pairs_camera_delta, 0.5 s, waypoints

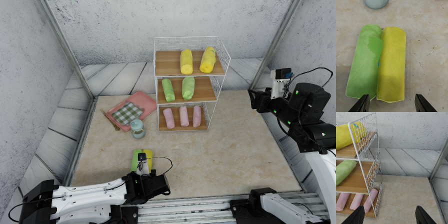R 340 -76 601, -12 -56 82, 99 -10 8, 63. L -104 276 742, -6 -6 100, 100 -6 6, 54. Camera 830, 0 -64 -76

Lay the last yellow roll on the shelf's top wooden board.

R: position x=+0 y=+0 z=+1 rotation rx=-0.1 ry=+0.0 rz=+0.0 grip=-1 | L: position x=+4 y=+9 z=+51 rotation rx=+1.8 ry=-1.3 rz=-2.5 grip=-1
